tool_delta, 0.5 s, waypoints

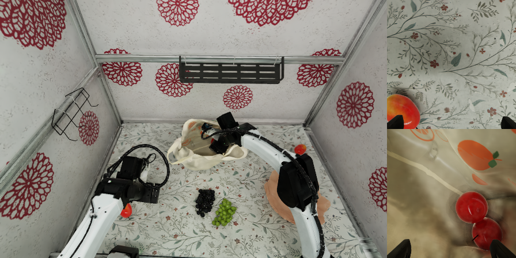R 106 704 595, -26 83 50, 55 -29 78, 79. L -197 686 337, 6 91 42, 99 0 -14, 93. Camera 818, -1 71 70, 100 1 0

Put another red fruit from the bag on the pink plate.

R488547571499498501501 L500500500500500500501
